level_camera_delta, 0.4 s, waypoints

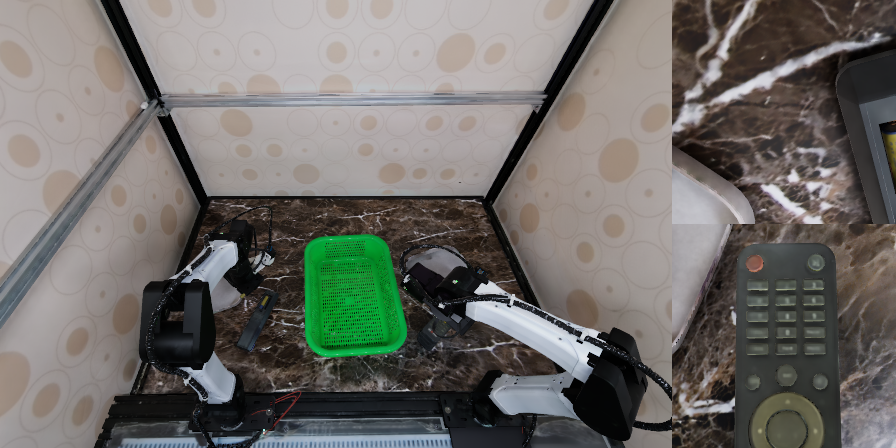R 305 728 341, 42 82 38, 65 1 -76, 73. L -252 802 433, -6 99 9, 79 11 -61, 9. Camera 881, 1 76 65, 100 -1 0

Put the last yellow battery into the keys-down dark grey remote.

R500500500500500500499 L541490503512472485491
